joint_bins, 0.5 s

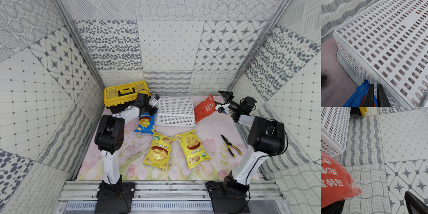R joints -23 117 71 46 -66 -85, 520 -342 213, 71 70 -1, 8 -6 99, 91. L joints -17 119 85 -12 24 24, 506 91 100, 49 -57 -66, -76 -65 0, 8. Camera -41 61 799, 63 0 -78, 0 -100 0

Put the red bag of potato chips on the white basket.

133 126 128 125 131 127 247 128 128 128 128 128 128 22
